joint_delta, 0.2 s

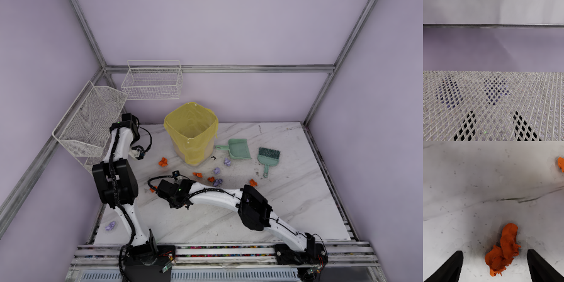R joints 70 143 125 -55 19 48, 238 194 34, 40 14 -91, 32 -95 0, 73. L joints 13 114 101 -64 -45 109, 389 513 177, 1 72 -69, -100 1 0, 39. Camera -127 61 904, 63 -1 -78, -1 -100 0

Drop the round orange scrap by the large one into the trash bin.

R496509490507498492501 L500500500500500500501
